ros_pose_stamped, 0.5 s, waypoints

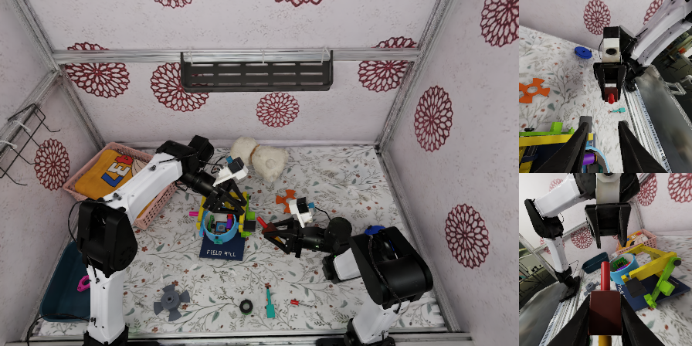R 266 -88 176, 19 98 3, 88 -16 -45, 30. L 318 -8 226, -33 -82 -47, -91 13 40, 39. Camera -136 -55 900, 65 -1 -76, -2 -100 0
right_pose: {position: {x: 0.2660, y: -0.0881, z: 0.1760}, orientation: {x: -0.627, y: -0.305, z: -0.433, w: 0.571}}
right_gripper: {position: 0.0299}
left_pose: {position: {x: 0.3178, y: -0.0081, z: 0.2262}, orientation: {x: 0.632, y: -0.580, z: 0.181, w: 0.480}}
left_gripper: {position: 0.0391}

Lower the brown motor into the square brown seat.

right_pose: {position: {x: 0.2679, y: -0.0874, z: 0.1812}, orientation: {x: -0.618, y: -0.313, z: -0.444, w: 0.568}}
right_gripper: {position: 0.0178}
left_pose: {position: {x: 0.3015, y: -0.0256, z: 0.2246}, orientation: {x: 0.626, y: -0.576, z: 0.162, w: 0.501}}
left_gripper: {position: 0.0381}
